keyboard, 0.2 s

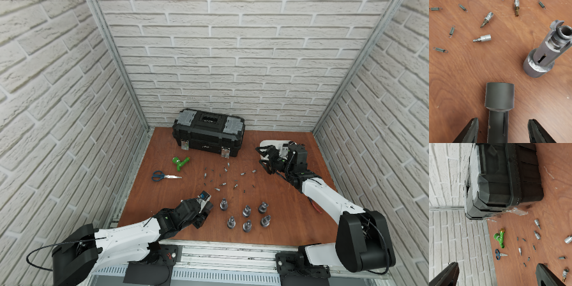R 212 665 479, -60 39 69, 34 91 -23, 80. L -56 813 279, 48 71 52, 75 -2 -67, 46. Camera 870, -1 77 64, 100 1 0

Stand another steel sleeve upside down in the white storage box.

-
